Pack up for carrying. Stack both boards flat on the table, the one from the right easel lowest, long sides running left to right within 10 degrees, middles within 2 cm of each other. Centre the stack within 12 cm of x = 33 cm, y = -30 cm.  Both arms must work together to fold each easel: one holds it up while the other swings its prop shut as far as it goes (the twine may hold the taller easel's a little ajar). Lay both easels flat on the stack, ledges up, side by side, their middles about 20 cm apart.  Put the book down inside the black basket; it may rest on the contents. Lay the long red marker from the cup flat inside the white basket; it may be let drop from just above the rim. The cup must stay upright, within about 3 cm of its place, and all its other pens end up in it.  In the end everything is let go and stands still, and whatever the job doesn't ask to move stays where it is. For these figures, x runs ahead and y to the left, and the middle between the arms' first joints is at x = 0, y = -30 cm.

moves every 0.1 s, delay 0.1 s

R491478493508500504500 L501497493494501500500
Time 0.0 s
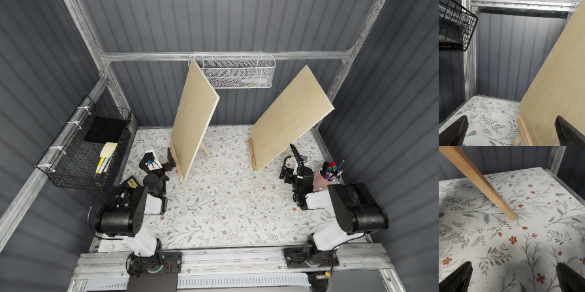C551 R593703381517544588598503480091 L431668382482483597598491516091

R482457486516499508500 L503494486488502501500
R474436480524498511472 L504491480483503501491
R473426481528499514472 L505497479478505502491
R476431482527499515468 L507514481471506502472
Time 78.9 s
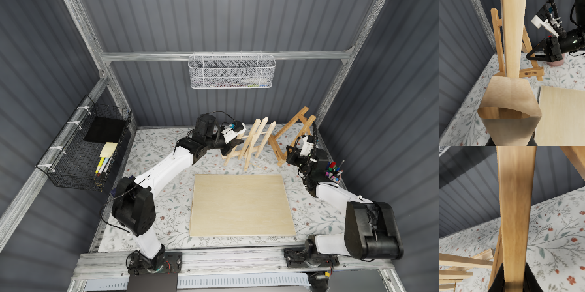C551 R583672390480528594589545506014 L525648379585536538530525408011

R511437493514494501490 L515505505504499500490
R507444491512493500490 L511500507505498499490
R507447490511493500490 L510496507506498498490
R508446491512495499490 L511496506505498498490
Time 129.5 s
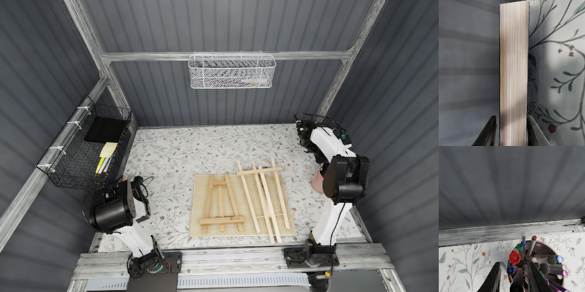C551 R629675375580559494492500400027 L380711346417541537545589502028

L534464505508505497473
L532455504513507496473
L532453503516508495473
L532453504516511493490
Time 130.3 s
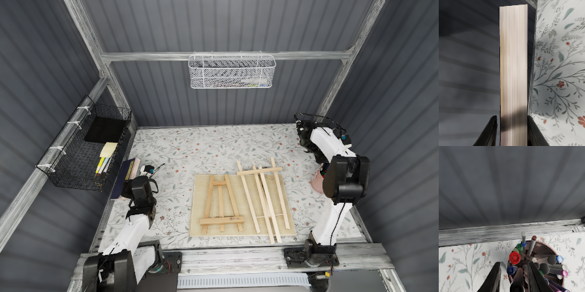C551 R629675375580559494492500400027 L402684351431532565553583515027

L528449514516514492490
L525451512515513492490
L524454510514512493490
L524454509514512493490
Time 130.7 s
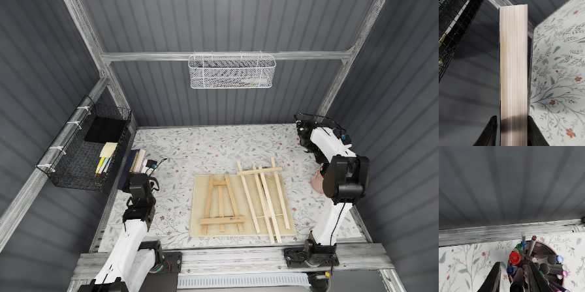C551 R629675375580559494492500400027 L409672354442528576561577518027

L523452509514512493490
L523448509515512493490
L524444508516513493490
L526440508517514493490
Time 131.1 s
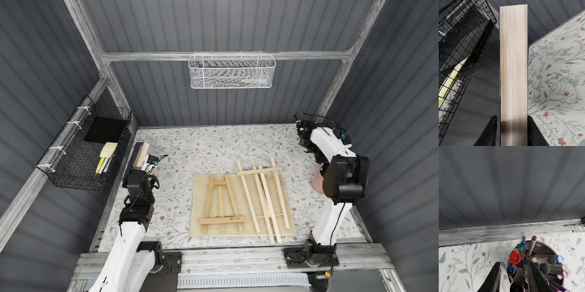C551 R629675375580559494492500400027 L415663355451526584567572517027

L526436507517514492490
L528430506518515492490
L530424505518516492490
L530417504518517493490
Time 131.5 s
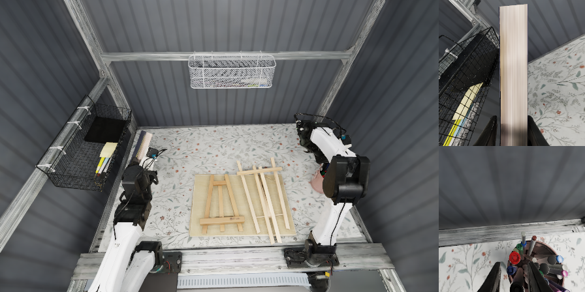C551 R629675375580559494492500400027 L422649357463519591573566516027

L530412503518518494490
L525410504515515497490
L522412503512513500490
L508421503505506505490
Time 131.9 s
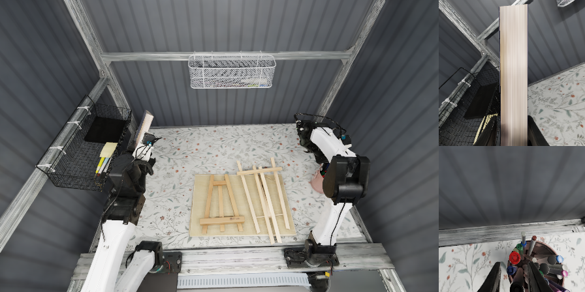C551 R629675375580559494492500400027 L429625359476509597578561514027

L496431501499499509490
L484453499492493511490
L475473498487488511490
L468492497483484509490
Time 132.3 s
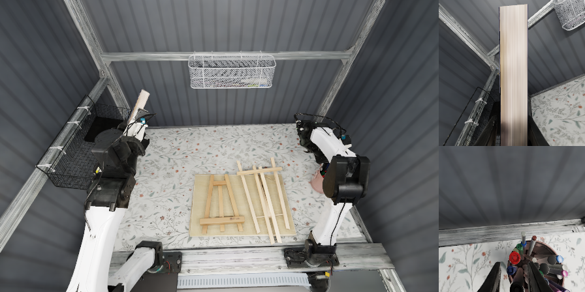C551 R629675375580559494492500400027 L429605361475510596575565512027

L466500497481483508490
L466504496481482507490
L465504495482482506490
L465503493483481505490
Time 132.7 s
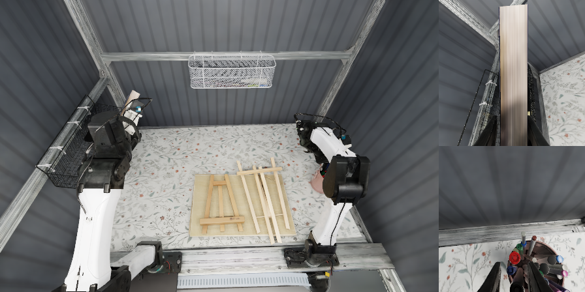C551 R629675375580559494492500400027 L419606361458528586569572509027

L464503493483481505490
L464504493484481505490
L464507492484480505490
L466507492485481504490
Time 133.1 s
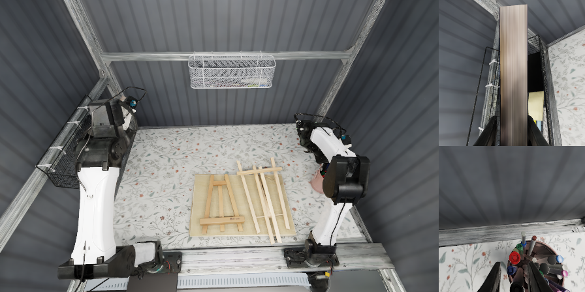C551 R629675375580559494492500400027 L409609361443543570564577505027

L470505492487482504490
L474503492490485504490
L481499492494489503490
L483498492496490503490
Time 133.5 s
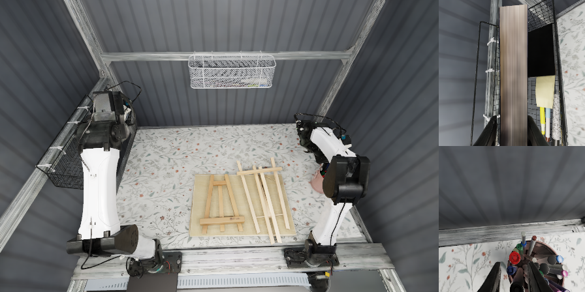C551 R629675375580559494492500400027 L402613361433551553561579501027

L484495493497491503490
L484496495498491503490
L484497496497491503490
L485498496497491504490
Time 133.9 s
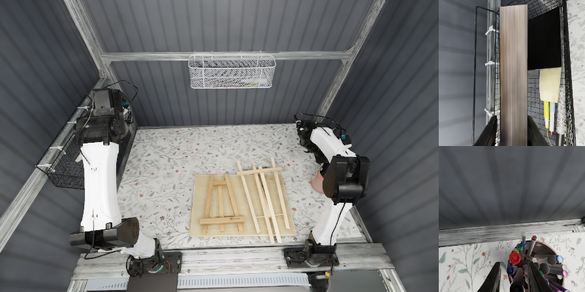C551 R629675375580559494492500400027 L399615360429554546560580500027

L485497496497491504490
L486496495498492504490
L488494495499493503490
L490493495501494503490
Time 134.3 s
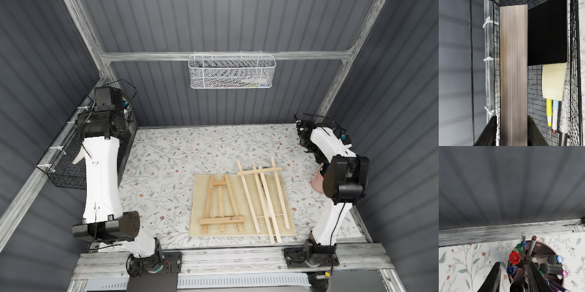C551 R629675375580559494492500400027 L396616360427555539560580499027

L492492496502495503490
L493493496502496503490
L493493497502496503490
L493493497502496503490
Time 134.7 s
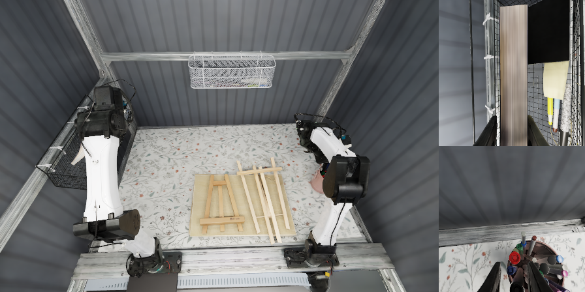C551 R629675375580559494492500400027 L396616359426555538559580499027

L494493498502497503490
L495495499502498502490
L497497500
L499498502
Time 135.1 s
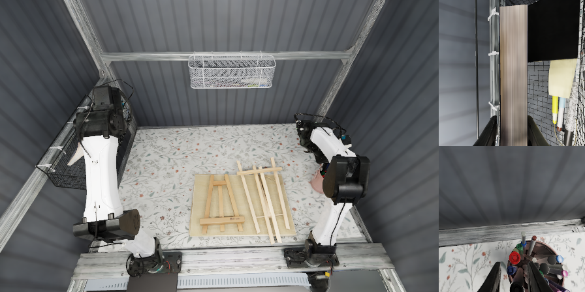C551 R629675375580559494492500400027 L394615358424554536558582501027

L500498502
L501499502
hold
hold
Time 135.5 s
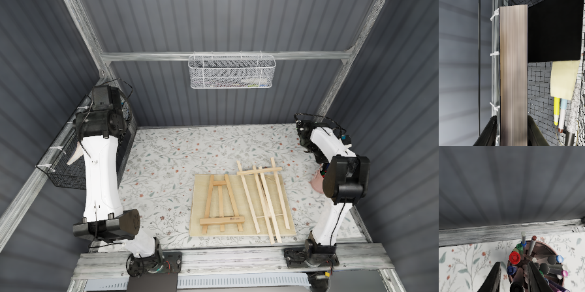C551 R629675375580559494492500400027 L394614359423553536557582503027

hold
hold
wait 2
L497507500
L493513500499501501490
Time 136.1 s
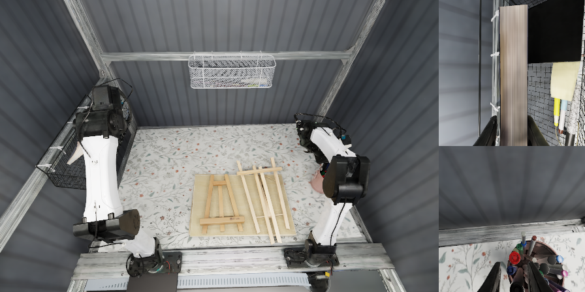C551 R629675375580559494492500400027 L394615359423553537557582503027

L490517500
L488514500
L488510501503502501490
L489509503504503501490
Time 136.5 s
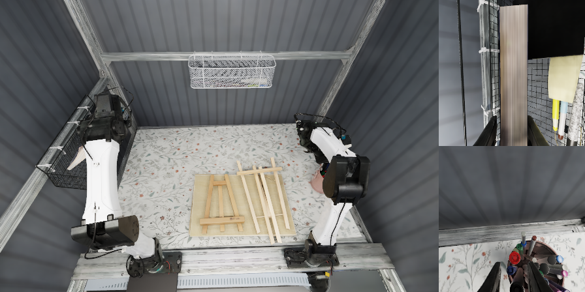C551 R629675375580559494492500400027 L390622358422553534556583500027

L493508503502503500490
L497506504500503499490
L497503504499502499514
L496501504499502499509
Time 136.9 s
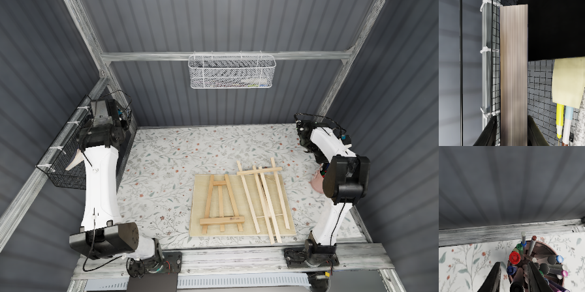C551 R629675375580559494492500400027 L388623358422551536555584502027

L499508504500502492518
L503516504499502485508
L506523505499503478518
L508530504498503474513
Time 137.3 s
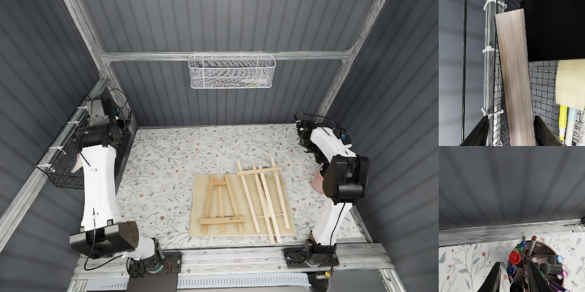C551 R629675375580559494492500400027 L387622358423552537558581505048

L511537502497504471506
L514540501496504471500
L514533501496504477500
L518524499497503480500
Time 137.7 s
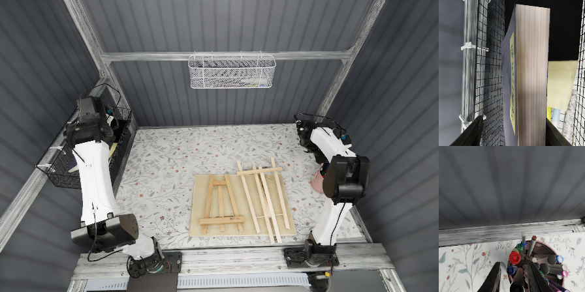C551 R629675375580559494492500400027 L387628358435566538573568505058

L519515496497503483500
L516511496498502486500
L516505493497502489500
L517501491496501491500
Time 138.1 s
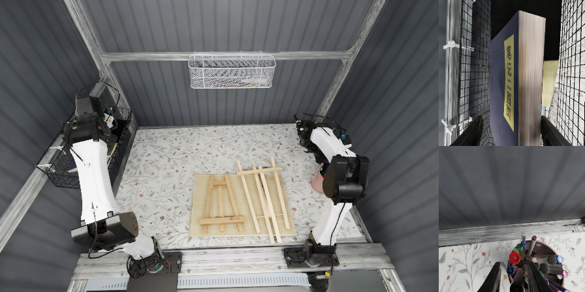C551 R629675375580559494492500400027 L390629358443572540579561505058

L515501492496501492500
L512506493496501493500
L510514495494501493500
L509517496493502493500
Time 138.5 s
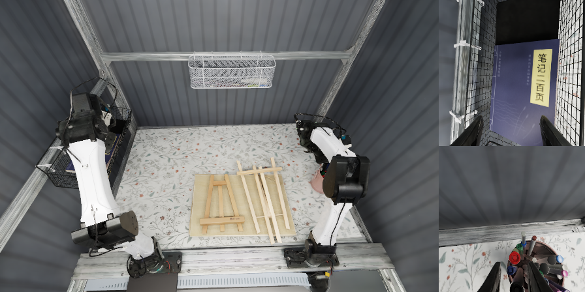C551 R629675375580559494492500400027 L391625357443571542580560507058

L509517496493502493500
L509517497493502493500
L509515498494502494500
L507512499495502495500
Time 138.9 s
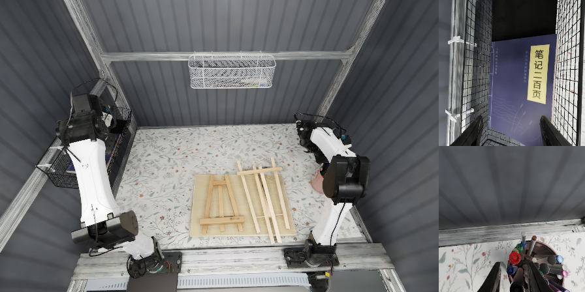C551 R629675375580559494492500400027 L392627356445574540581558506058

L505507499497501497500
L502503499
hold
hold
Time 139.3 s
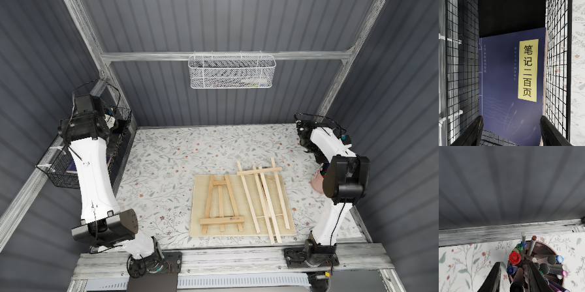C551 R629675375580559494492500400027 L394630355448577537584555502058

L499498501
L499498501
L499498501
hold
hold
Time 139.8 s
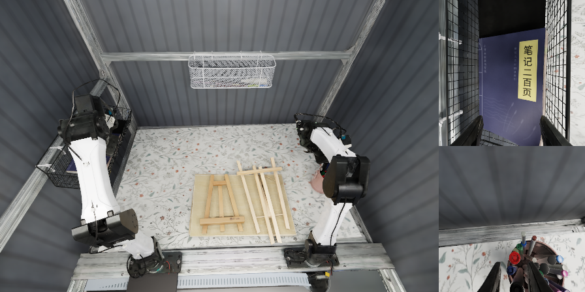C551 R629675375580559494492500400027 L394630356448577537584555503058

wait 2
R503506503502496504500 L506488500504500504500
R506513505503492508500 L513476500507500509500
R509514503502493507500 L525473500508503510500
R508507504504495505500 L530473496509503510500
R505503506505496503500 L528476492509503509500
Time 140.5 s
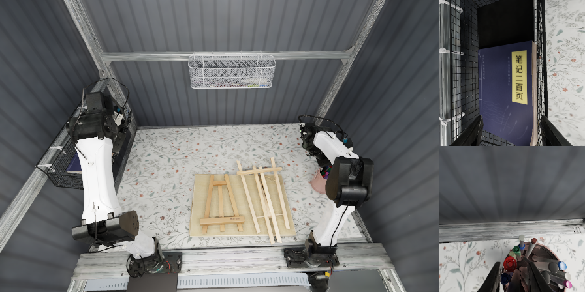C551 R632680373578563495496498400027 L401626358447573542581559499058

R504503505504497502500 L522481491508501507500
R502501504503498502500 L516488492506500506500
R502499504503499501500 L512492495505500505500
R502499502 L509495496504500504500
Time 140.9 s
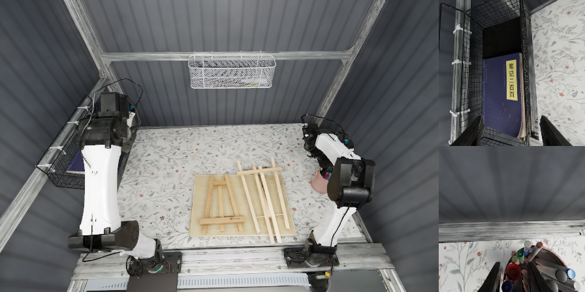C551 R633682374577563498498499400027 L411621358446567551577564498058

R502500501 L506494496504499503500
R501501500 L505493495504499503500
R501500500 L505493495504499503500
R501500500 L505493495504499503500
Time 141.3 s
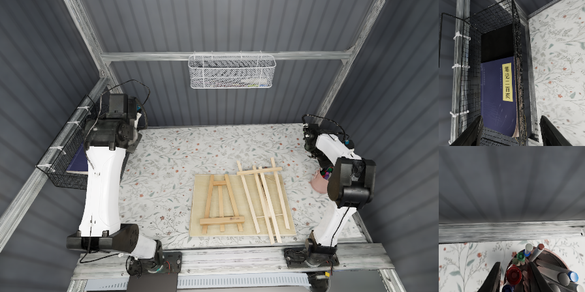C551 R634683374577563498498499400027 L415621358446565553576565497058

R501499501 L504494494504499503500
R501498500 L500495494503499502500
R500497499501500501500 L497496494503498502500
R500497499501500501495 L496496495502498501500
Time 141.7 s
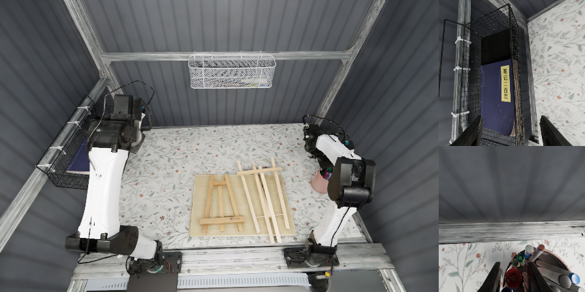C551 R634684374577563497498499400027 L417620358446564555575566497058

R500497499501500501495 L496496495502498501500
R500497499501500501490 L496496495502498501500
R500497499501500501490 L496496495502498501500
R499497499501500501490 L496496496
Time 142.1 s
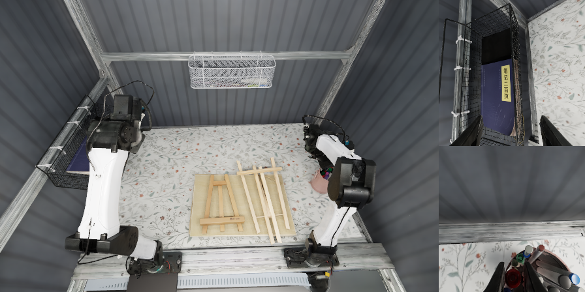C551 R635684374577563497498499400017 L417620358445564555575566498058

R499497500501500501492 L497497497
R499497500502500501493
R500497500502500501495
R500497500501500501505
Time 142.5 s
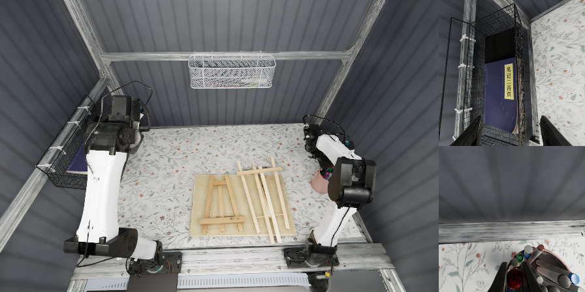C551 R634683374577564498497499400014 L416619357444562555574567499058

hold
hold
hold
hold
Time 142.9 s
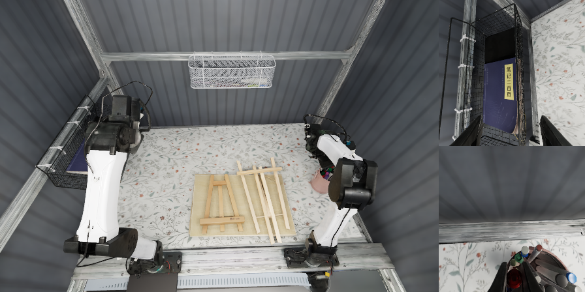C551 R634683373576565498497500400014 L416619357444562555574567500058

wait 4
R500489501500500500490
R500477501
R500463501
R499455498
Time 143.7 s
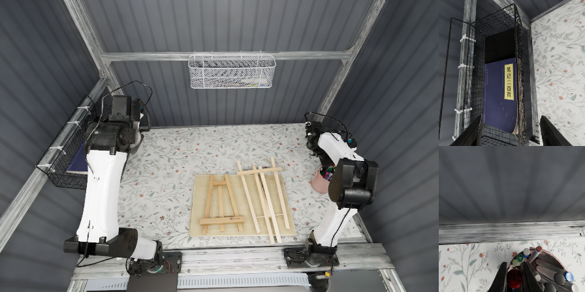C551 R635679374576565498497500400014 L416619357444562555574567500058

R499449496499496500490
R499445495499493500490
R499443494499489499490
R499441495498485499490
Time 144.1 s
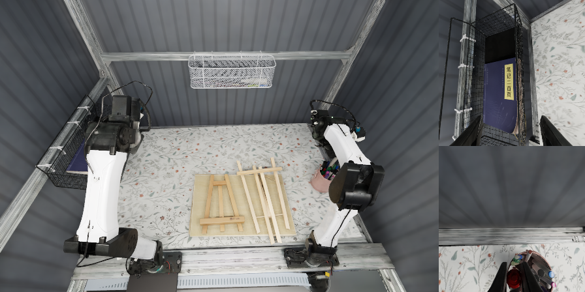C551 R635662375576565502502502400014 L416619357444562555574567500058

R499441495497483500490
R500443497497482500490
R500463497496487500490
R499485497495491500490
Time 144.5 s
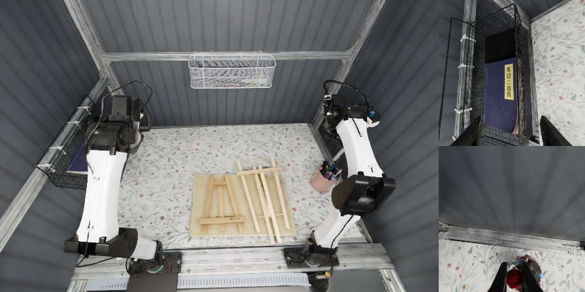C551 R635642375576564515516504401014 L416619357444562555574567500058

R498501498495495501490
R498505501497497501490
R499504501
R500503501
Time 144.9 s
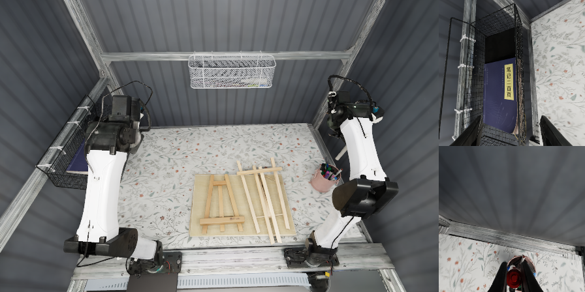C551 R634640374575564517522500402014 L416619357444562555574567500058

R500503501
hold
hold
R500498502
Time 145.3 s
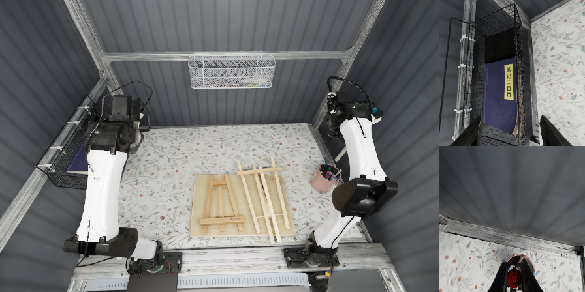C551 R634641374574565516523499403014 L416619357444562555574567499058

R500498501
R500498500
hold
hold
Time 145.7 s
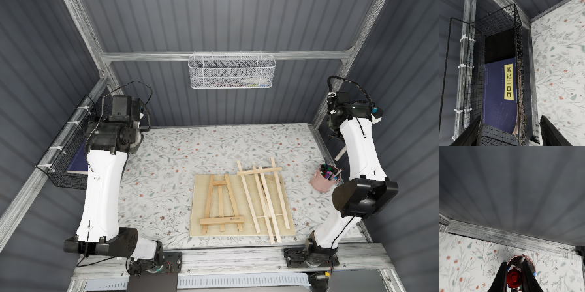C551 R634640374574565517523500403014 L416619357444562555574567499058

hold
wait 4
R497486505503500500490
R494472510507500500490
R489467517515499501490
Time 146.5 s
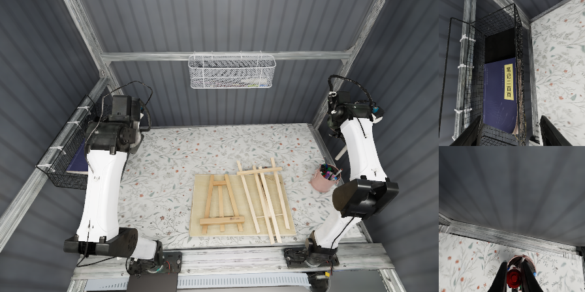C551 R634638374575564519522503403014 L416619357444562555574567499058

R483475521519498503490
R478486524520497504490
R476482527524497505490
R476476528528498505490
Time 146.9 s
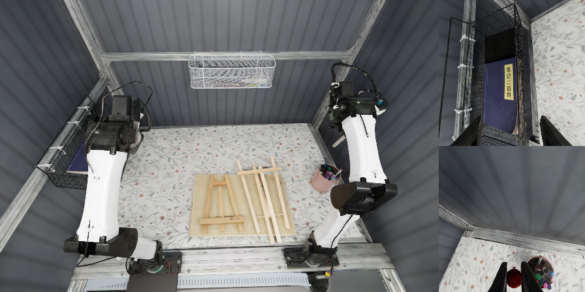C551 R630630380573561531524520405014 L416619357444562555574567499058

R476473528530498505490
R476472529530498506490
R476472530530497506490
R475471531531497507490
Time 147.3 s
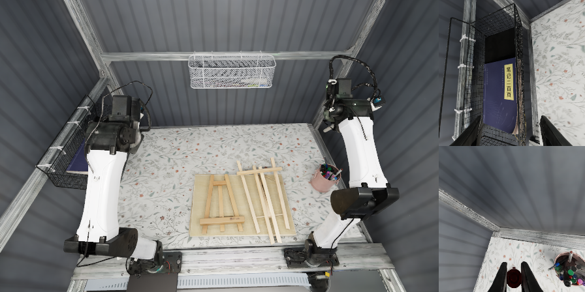C551 R624623386570554547524545414014 L416619357444562555574567499058

R475470531531497507490
R474468531532496508490
R473467531532496508490
R473466531532496509490
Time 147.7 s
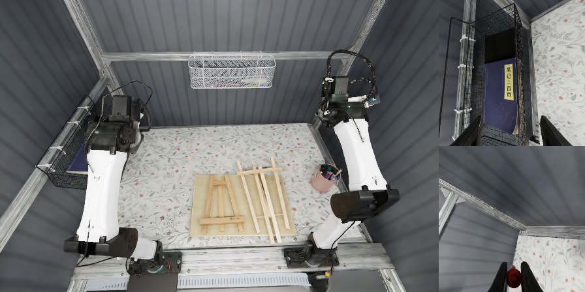C551 R617617394566543562522567429014 L416619357444562555574567499058

R472464531532495509490
R472464531532495510490
R471465531531494510490
R469465531531493510490
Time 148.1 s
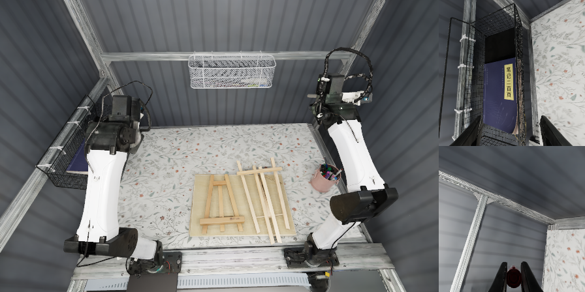C551 R609609402560529574518585451014 L416619357444562555574567499058

R468467533531492510490
R466471535529491510490
R464472538529489509490
R461475540527487508490
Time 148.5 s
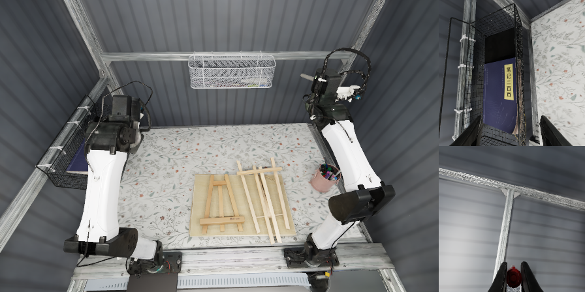C551 R601599409554512583512597478014 L416619357444562555574567499058

R458478540525485506490
R466483531519487504490
R463484530517485501490
R461485530516483499490
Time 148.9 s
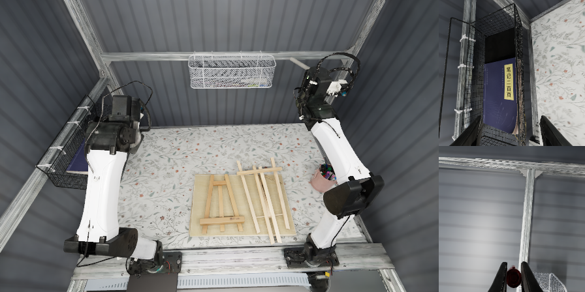C551 R592594418545497589507600500014 L416619357444562555574567499058

R461488529514484498490
R456491531512481494490
R452490531511480491490
R458488525510482491490
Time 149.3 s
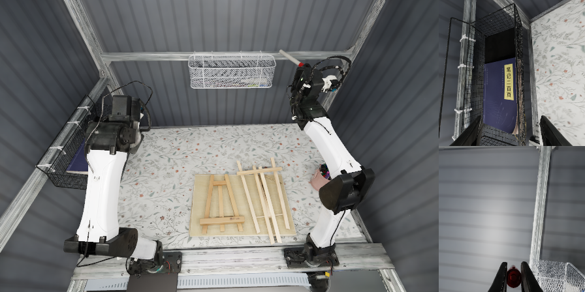C551 R583593425533487594507599512014 L416619357444562555574567499058

R455486524511481489490
R452486523511479487490
R459487519510482488490
R455491520510481486490
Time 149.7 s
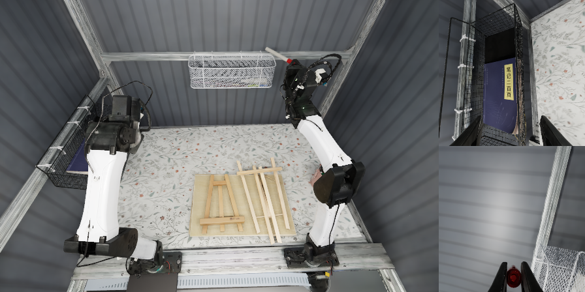C551 R574591432516478596512597520014 L416619357444562555574567499058

R451493521511479484490
R446493522513477483490
R443496522514476481490
R450502523512480484490
